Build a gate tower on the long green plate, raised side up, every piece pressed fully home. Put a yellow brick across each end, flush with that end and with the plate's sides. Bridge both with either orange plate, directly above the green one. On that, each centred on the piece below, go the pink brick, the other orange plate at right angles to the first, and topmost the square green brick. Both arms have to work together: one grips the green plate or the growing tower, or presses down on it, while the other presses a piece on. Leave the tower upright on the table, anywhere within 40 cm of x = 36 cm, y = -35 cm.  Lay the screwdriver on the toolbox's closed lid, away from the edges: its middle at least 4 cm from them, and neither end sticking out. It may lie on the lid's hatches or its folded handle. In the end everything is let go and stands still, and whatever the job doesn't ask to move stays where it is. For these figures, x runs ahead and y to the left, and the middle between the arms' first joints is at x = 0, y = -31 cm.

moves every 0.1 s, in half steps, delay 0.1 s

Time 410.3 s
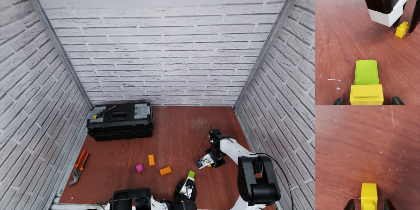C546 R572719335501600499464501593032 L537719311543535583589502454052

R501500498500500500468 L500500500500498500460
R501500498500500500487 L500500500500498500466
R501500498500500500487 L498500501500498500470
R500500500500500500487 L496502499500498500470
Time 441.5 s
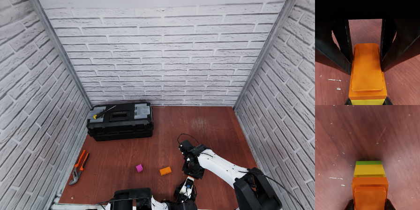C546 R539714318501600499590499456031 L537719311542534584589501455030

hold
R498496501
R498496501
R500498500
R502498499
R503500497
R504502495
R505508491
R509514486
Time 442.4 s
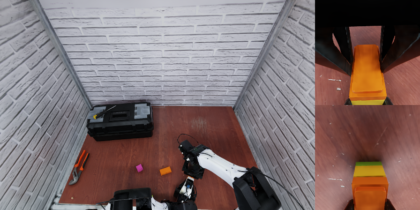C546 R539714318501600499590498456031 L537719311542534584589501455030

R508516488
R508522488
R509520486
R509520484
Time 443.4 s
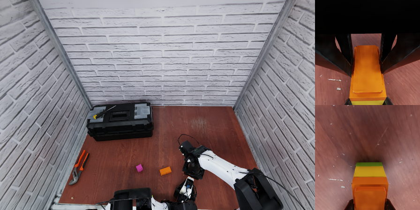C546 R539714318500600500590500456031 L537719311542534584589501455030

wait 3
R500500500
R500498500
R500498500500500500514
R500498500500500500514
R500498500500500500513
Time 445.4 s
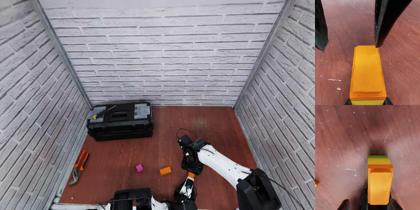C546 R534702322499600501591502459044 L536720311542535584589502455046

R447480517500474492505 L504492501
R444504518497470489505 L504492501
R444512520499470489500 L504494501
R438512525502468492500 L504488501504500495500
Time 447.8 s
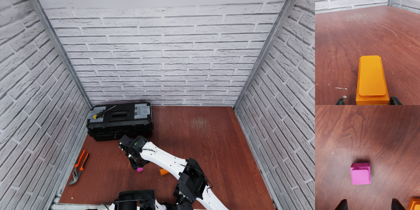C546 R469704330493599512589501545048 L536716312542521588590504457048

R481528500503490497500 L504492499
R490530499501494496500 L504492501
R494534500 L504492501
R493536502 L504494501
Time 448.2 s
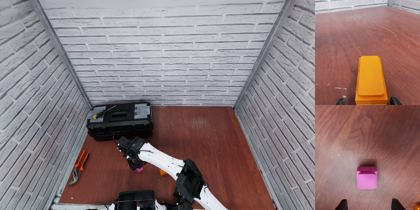C546 R466705330492599513587501549048 L536716312542521588590503457048

R495542503 L504494501
R498542501 L504494501
R498538501 L504494501
R498530501 L504494501
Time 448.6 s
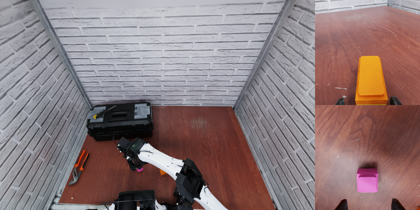C546 R466707330492599513587501549048 L536716312542521588590503457048

R496526501 L504494501
R498526501 L504494501
R498528499 L502496501
R498526499
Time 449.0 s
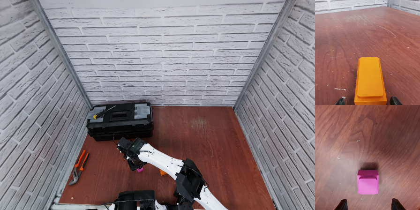C546 R466708331492599513587501549048 L536715312542520589590503457048

R501520498
R498510499
hold
hold
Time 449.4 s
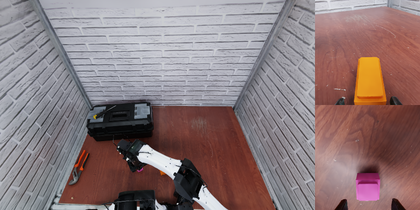C546 R466711330494599513587499550048 L536715312542520589590503457048

hold
hold
hold
hold
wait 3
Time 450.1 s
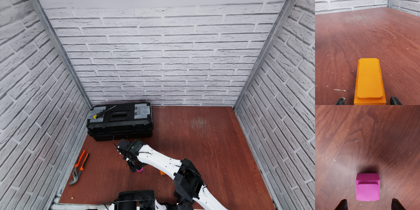C546 R466711330494599513587499550048 L536715312542520588590502457048

hold
hold
hold
hold
R500514500 L500502500500500500460
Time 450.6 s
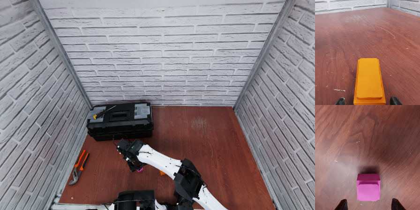C546 R466711331493599513587499550048 L537715312542520588590502457048

R499526502 L500502500500500500460
R499528502 L500502500500500500471
R500534500 L500502500500500500470
R500534500 L500502500500500500470
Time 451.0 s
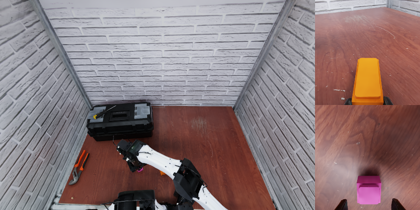C546 R465713331493599513587499550048 L537715312542520588590502456031

R500532500
R500530500
R500528500 L500504500
R500528500 L500504500
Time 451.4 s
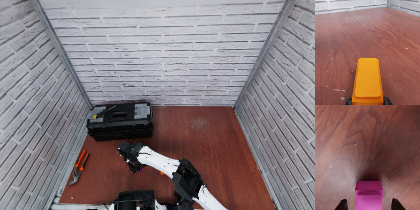C546 R465716331494599513587499550048 L537715312542520588590502456031

R500524500 L500504500
R500520500 L500504500
R502514501 L500504500
R502512501 L500504500
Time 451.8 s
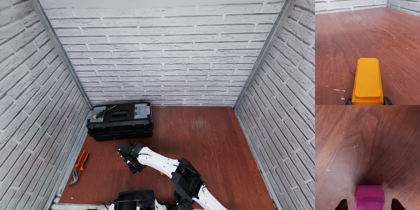C546 R465718331493599513587499550048 L537715312542520588590502456031

R502510499 L500504500
R502510499 L500504500
R502508499 L500504500
R502506499 L500504500
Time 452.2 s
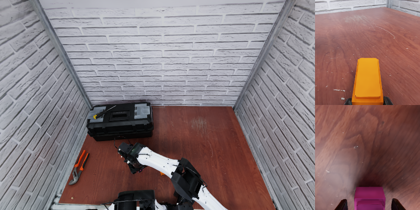C546 R465719331493599513587499550048 L537715312542520588590502456031

R502504499 L500504500
L500504500
L500504500
R498496501 L500506500
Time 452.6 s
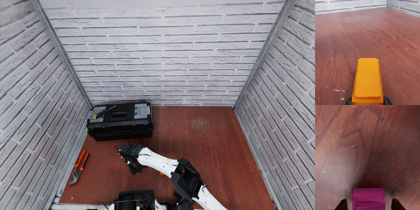C546 R466720331494599513587499550048 L537715312542520588590502456031

R499496502 L500506500
R499496502 L500504500
R499496502
hold
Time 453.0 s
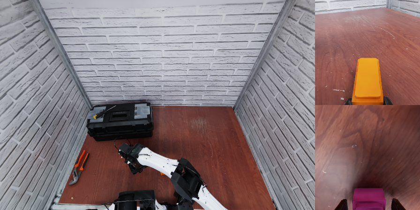C546 R466720331494599513587499550048 L537715312542520588590502456031

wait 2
R499496502500502500460
R500496500502502501460
R500496500502502501471
R500498500500502500471
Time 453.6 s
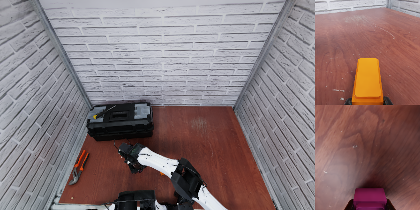C546 R465720331493599513587499550031 L537715312542520588590502456031

R500498500500502500471
R495482503
R489464507
R490450505
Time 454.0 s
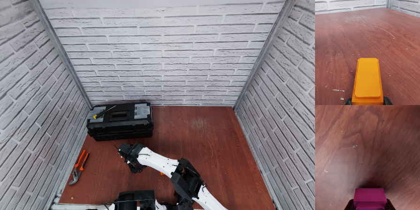C546 R465718331493599513587499550031 L537715312542520588590502456031

R500452500
R548456487496512493490
R581458481494524492490
R605462480496532493490
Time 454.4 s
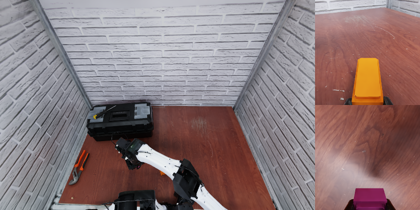C546 R465711331492599514587500548031 L537715312542520588590502456031

R595440489503538503490
R578434505510538509490
R575448508511538512490
R576464504510538509490
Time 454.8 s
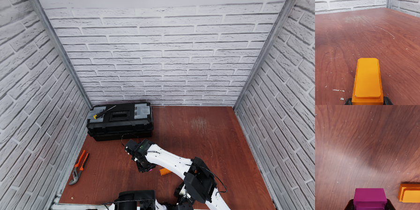C546 R482706327499599512595497533031 L537715312542520588590502456031

R577474501506536506490
R577472503508536507490
R579470503508538507490
R577472501508536507490
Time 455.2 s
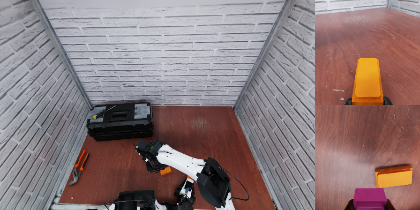C546 R496705325502599512599496516031 L537715312542520588590502456031

R580472499508538507490
R584476499508538507490
R583478496507536504490
R585480497507536504490
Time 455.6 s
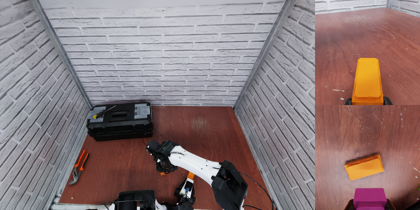C546 R509703323503599513600497499031 L537715312542520588590502456031

R585480497508536502490
R583484494506534502490
R585486495506536502490
R590488492506536502490
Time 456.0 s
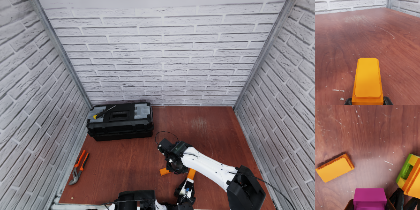C546 R522701322505599513598498482031 L537715312542520588590502456031

R586492491504534501490
R578498492506530502490
R565504493504526499490
R555510492504522499490
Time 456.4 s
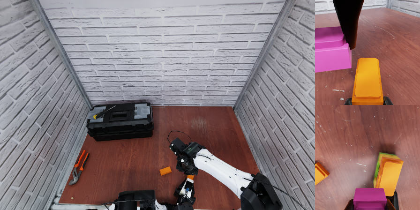C546 R533701320506599513595498468031 L537715312542520588590502456031

R545508497504518499490
R538504499506516502490
R531500501506514502490
R523498501506510502490
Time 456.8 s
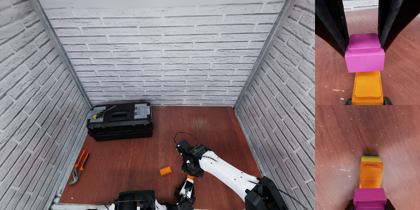C546 R539703319508599511592497460031 L537715312542520588590502456031

R511502499506506500490
R505506497504504499490
R501510496
R501512496
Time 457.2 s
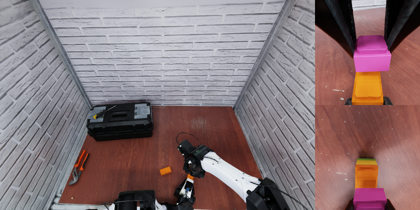C546 R541704319508599512591498458031 L537715312542520588590502456031

R501512496
R501508496
R501504498
R503502497
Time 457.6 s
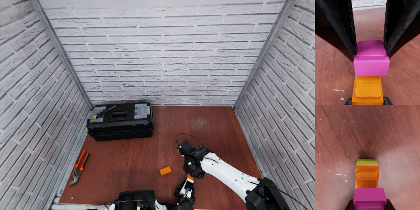C546 R540706319508599513590499457031 L537715312542520588590502456031

R503502497
R503502497
hold
hold
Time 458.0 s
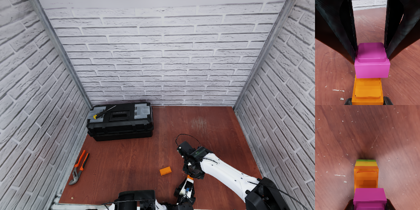C546 R541706319509599513590498457030 L537715312542520588590502456031

hold
hold
hold
R498502501
R496508501501502502490
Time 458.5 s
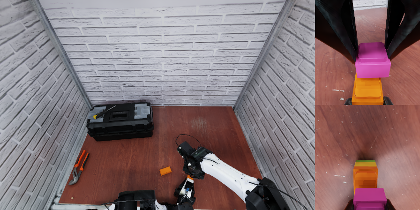C546 R541706319509599513590498456030 L537715312542520588590502456031

R495514503500504500490
R495514503
R494514506500504500490
R494516505
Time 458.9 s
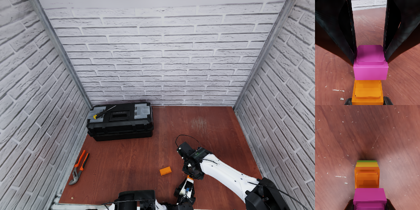C546 R540707319508599515589499455030 L537715312542520588590502456031

R498516501
R498516499
R500514500
R500512500
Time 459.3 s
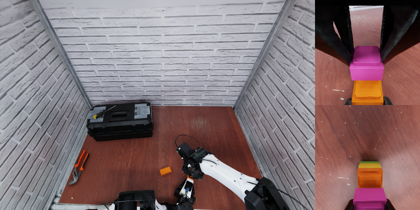C546 R540707320508598516589500454030 L537715312542520588590502456031

R501512498
R502512499
R502510499
R500506500
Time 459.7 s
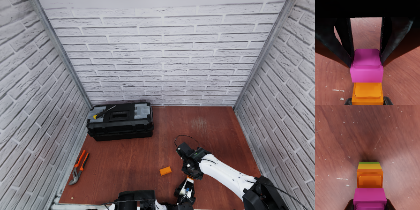C546 R540709320509599514589499454030 L537715312542520588590502456031

hold
hold
hold
hold
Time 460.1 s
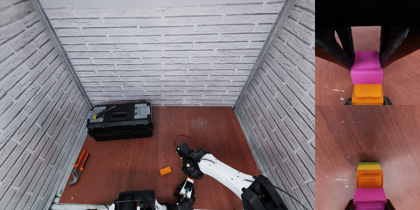C546 R540709319509599514589498454031 L537715312542520588590502456031

hold
R501502498
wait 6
R501502498
R501502496
R504504493
R505506491
R506512487
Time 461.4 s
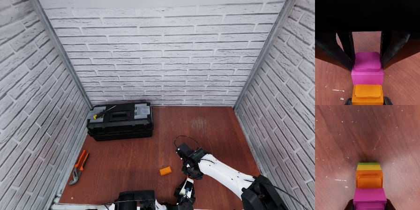C546 R540709319509599514589499454031 L537715312542520588590502456031

R509518484
R509520484
R507520485
R509520486494502498490
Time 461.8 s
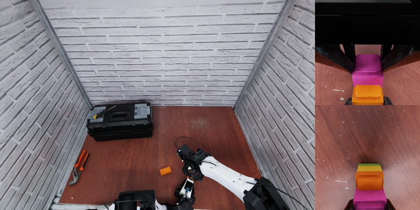C546 R540710319507598517589502454031 L537715312542520588590502456031

R509520486492502498490
R510520482490502497490
R510520482490502497490
R505510491490502497490
R500500500490502497490
R500500500490502497490
R498500501494502498490
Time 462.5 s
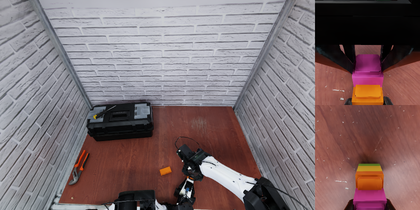C546 R540710319508598516589500454031 L537715312542520588590501457031

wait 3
R500498500
R500498500500500500490
R500498500500500500514
R500498500500500500514
R500498500500500500513
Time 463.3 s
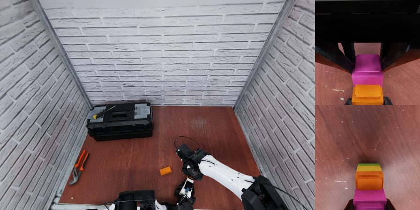C546 R540710319509598515589499454043 L537715312542520588590501457031

hold
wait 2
R496478505
R495460511
R493444510
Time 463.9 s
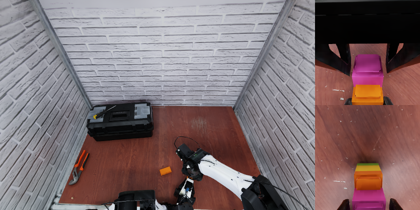C546 R540710319509598515589499454044 L537715312542520588590501457031

R496438507
R481442500496486501500
R463442499493472502500
R441458503489456503537
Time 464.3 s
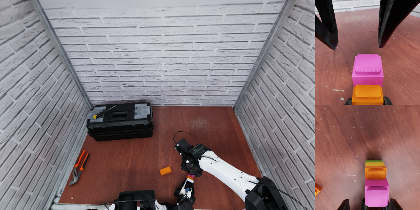C546 R536699322507598516590501457044 L537715312542520588590501457031

R430484502485448502537
R430508497481444500519
R427514499483442501500
R424512502485442502500
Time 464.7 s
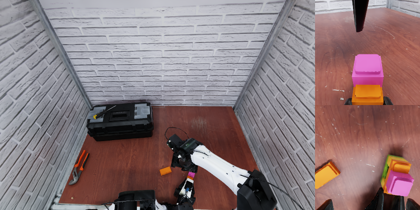C546 R527698324504599512597499477080 L537715312542520588590501457031

R419510505486442504500
R419512505486440504500
R426514502485442502500
R448510499489456501500
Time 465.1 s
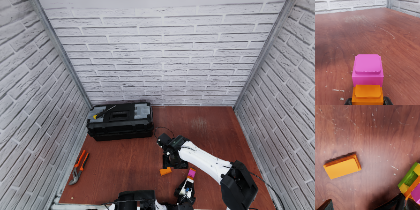C546 R514701326502600506600498503080 L537715312542520588590501457031

R459516496489464501500
R468520494491470501500
R467524498491472501500
R467524498493474502500
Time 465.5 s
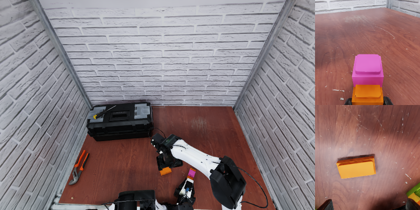C546 R509704326502600502598498520080 L537715312542520588590501457031

R468518501495478503500
R472510502496482505500
R478510504498488506500
R483512501498490506500
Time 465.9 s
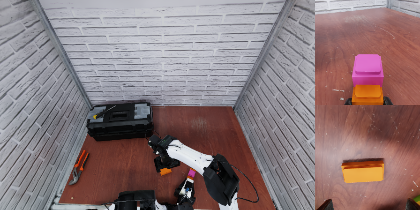C546 R506708326503600499596497528080 L537715312542520588590501457031

R485516500499492504500
R488522498499494504500
R490520497497494503500
R493518496498494501500
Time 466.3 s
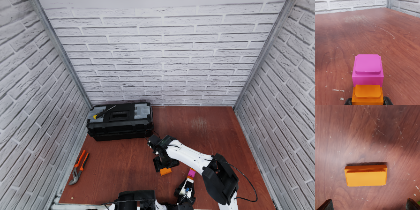C546 R505709327502600500596498529080 L537715312542520588590501457031

R493512496498494501500
R495510494496496501500
R495510494496496501500
R495510494496496501500
